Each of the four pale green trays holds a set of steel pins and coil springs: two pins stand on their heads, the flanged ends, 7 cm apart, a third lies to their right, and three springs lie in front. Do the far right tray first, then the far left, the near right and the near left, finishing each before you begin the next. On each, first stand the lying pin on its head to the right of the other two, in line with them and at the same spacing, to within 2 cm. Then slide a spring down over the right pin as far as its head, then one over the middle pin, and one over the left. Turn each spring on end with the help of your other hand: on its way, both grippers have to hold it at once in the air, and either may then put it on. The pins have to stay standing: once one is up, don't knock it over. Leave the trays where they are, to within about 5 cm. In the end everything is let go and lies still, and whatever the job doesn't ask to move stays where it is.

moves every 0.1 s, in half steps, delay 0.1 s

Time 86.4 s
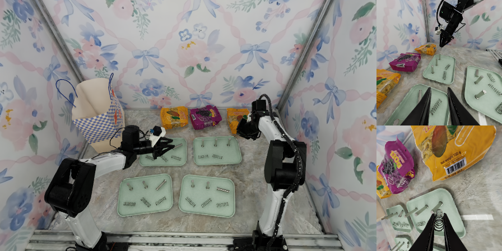C549 R558696401473588540584542464016 L477680376592525530532498405030

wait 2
R493502498
R487502500
R489502499
R485500500
R484500501
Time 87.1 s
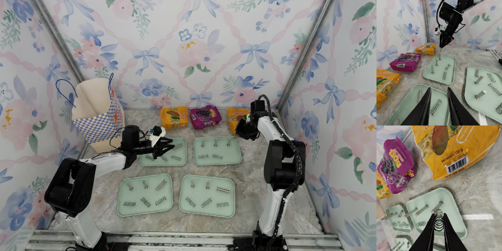C549 R557697401473588539584542464016 L477680376592525530532498405030

R487500500
R484498501
R484498501
R486496502
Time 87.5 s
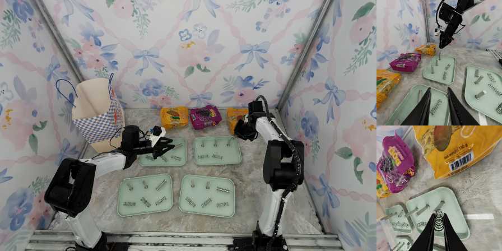C549 R555698401473588539584541464016 L477680376592525530532498405030

R490494501
R496492501
R498494501
R498494501
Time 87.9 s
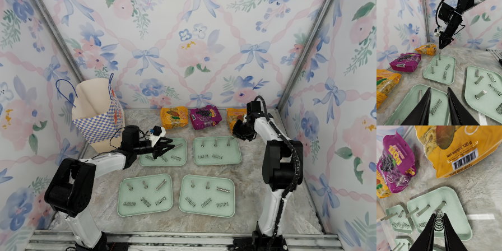C549 R553698401473588539584541464016 L477680376592525530532498405030

R498494501
R498494501
R498494501
R498494501
R498494501
R500494500
R500494500
R500494500
R500494500
R500494500
R500494500
R500494500
R500494500
R500494500
R500496500
R500496500
R500496500
R500496500
R500496500
R500496500
R500496500
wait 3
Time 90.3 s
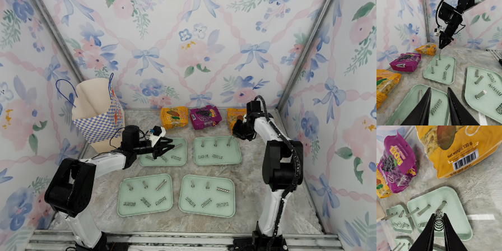C549 R553697401473588539584541464016 L477680376592525530532498405030

hold
R498500499
R494500500
R489500499
R487500500500498500490
R489502499
R491502498500498500490
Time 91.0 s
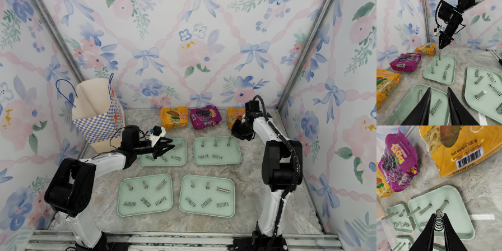C549 R551697401473588539584542465016 L477680376592525530532498405030

R496502499
hold
hold
hold
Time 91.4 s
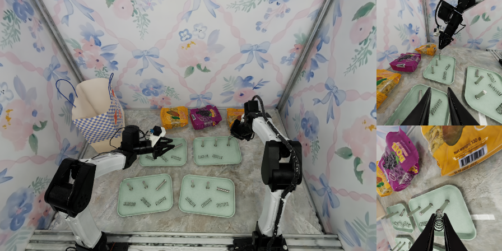C549 R551697401473588539584542465016 L477680376592525530532498405030

R498502501505484494490
R495502504511470486490
R492502502515458481490
R490502503516450476490
R492502502517446474490
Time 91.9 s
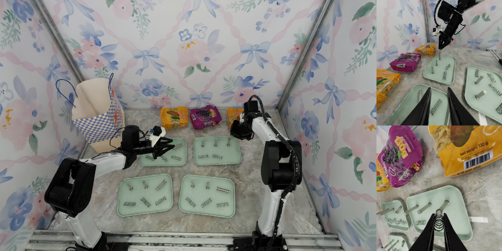C549 R550697401472588539589538477016 L477680376592525530532498405030

R493502504519444473490
R495502504519444473490
R494502502519444473490
R494502502519444473490
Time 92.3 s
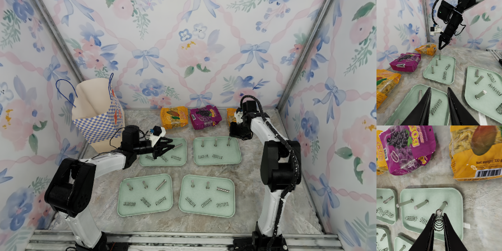C549 R549697400472588539596529503016 L477680376592525530532498405030

R492502502519444473490
R492502500519444473490
R494502500519444473490
R493502498519442473490
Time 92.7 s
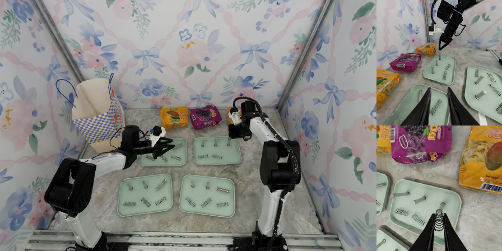C549 R548697400473588539594516529016 L477680376592525530532498405030

R495504497519442473490
R497508497515458481490
R498512499509472489490
R498516501507484494490
